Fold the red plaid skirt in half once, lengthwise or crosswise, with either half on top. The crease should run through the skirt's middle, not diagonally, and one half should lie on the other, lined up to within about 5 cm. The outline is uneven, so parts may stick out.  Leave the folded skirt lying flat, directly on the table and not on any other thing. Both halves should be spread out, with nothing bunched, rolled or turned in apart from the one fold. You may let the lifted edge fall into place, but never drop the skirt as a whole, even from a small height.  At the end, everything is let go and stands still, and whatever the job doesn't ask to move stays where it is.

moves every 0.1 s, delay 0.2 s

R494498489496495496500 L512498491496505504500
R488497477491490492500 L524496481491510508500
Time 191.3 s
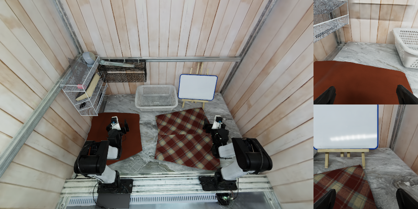C551 R596693376512513598599499488089 L429694374483516597598499518089

R488496478492490493500 L522495482492510507500
R486501476489488491494 L526496479490512509494
R484516473482487489494 L529509477484513511494
R486520475482489491500 L527514479484512510500
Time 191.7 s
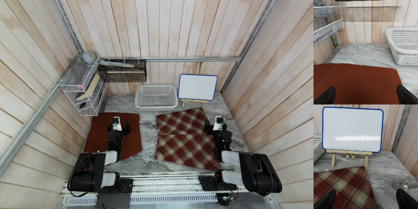C551 R593687370506513599600493495088 L434689370488517598599504511088

R484516472482488490500 L528511476484513511500
R483523470479486489500 L529513475482513512500
R486521475481488490500 L525509479485511510500
R484510473483487490493 L526502479487512511493
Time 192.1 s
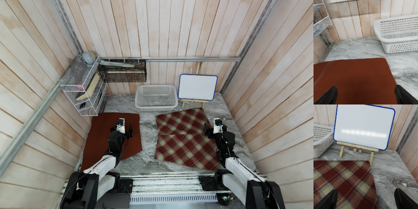C551 R589687363497523597598484507083 L443690364499528596599513497083

R483507472483486489493 L527503477486512512493
R485507475485488491500 L523502480488510510500
R483507471485487490500 L523499479488510511500
R480506468484485489500 L523500477487510512500
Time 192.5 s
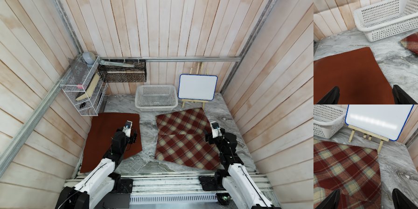C551 R585689355490536593595476520077 L453691357511540591596521479077

R483505473486487491500 L520499480489509511500
R484502470486486490494 L521497478489509511494
R483504467485486489494 L521498476488510512494
R485501472488488491500 L518497480491508510500
